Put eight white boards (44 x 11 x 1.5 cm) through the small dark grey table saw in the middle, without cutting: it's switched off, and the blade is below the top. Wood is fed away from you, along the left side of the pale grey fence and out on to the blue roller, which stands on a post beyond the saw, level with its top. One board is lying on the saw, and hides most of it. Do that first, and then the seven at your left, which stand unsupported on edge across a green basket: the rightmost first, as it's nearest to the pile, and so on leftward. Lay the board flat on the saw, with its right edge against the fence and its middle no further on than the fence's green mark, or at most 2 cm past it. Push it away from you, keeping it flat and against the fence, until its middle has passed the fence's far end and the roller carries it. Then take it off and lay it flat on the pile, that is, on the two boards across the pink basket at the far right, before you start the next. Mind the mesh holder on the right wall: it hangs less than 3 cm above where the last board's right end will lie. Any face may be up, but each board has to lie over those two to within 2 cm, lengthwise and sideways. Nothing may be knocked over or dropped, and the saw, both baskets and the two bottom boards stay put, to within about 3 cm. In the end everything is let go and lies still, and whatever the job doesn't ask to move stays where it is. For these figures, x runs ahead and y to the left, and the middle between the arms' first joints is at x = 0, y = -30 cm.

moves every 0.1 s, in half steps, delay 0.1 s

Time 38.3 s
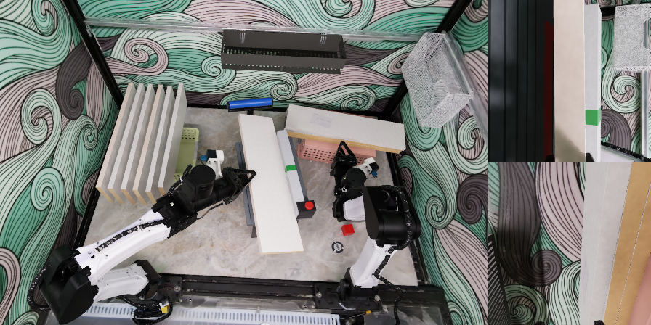C559 R591709395511500599499600500029 L512679349580527554530405504016

L521546490491506538519
L510540490491506548500
L499532487492508553500
L491538484490508559500
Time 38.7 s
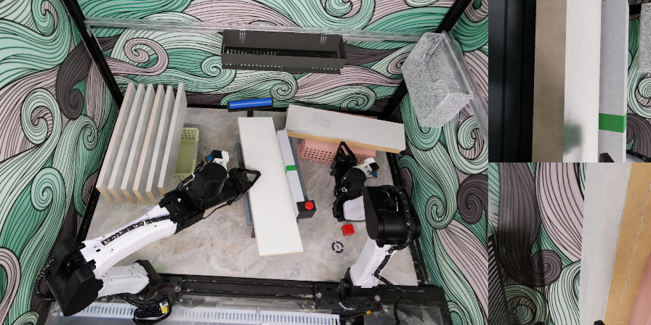C559 R591709395511500599499600500029 L514684350574541554544411508036

L477544481488508562500
L464548478484508565500
L453550472483510566500
L443554470481508570500
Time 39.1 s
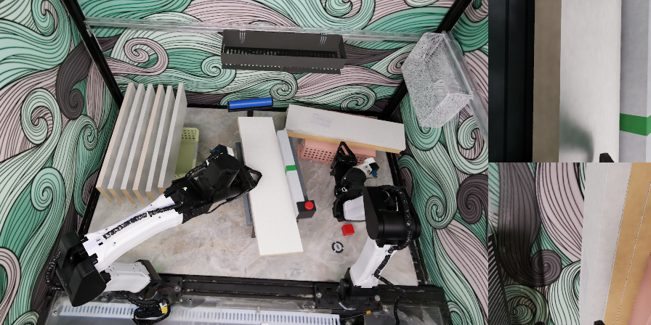C559 R591709395511500599499600500029 L514684349562559551564424510036

L450530460486516566514
L457506450490526564514
L466492440497534557508
L470498435499538553500
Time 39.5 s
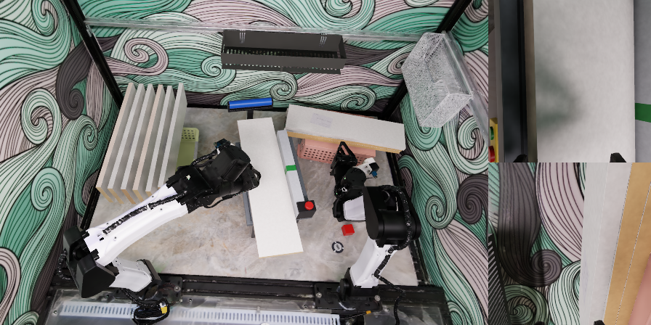C559 R591709395511500599499600500029 L512679347551571548579439506049

L470522428499540558500
L474530428499542558500
L479532425502544557500
L481532423504546557500
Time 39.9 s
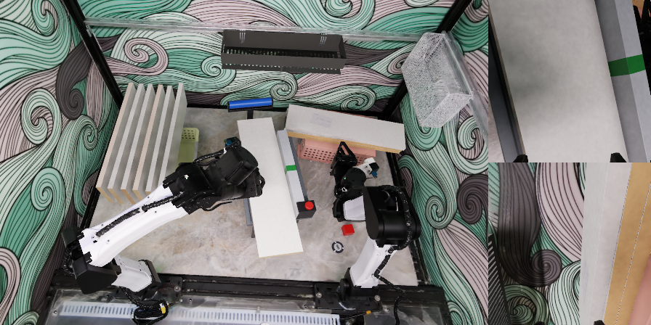C559 R591709395511500599499600500029 L513672338549575544586451487049

L483536423506546558500
L485538424507546556500
L485544424509546557500
L484544425509544557500
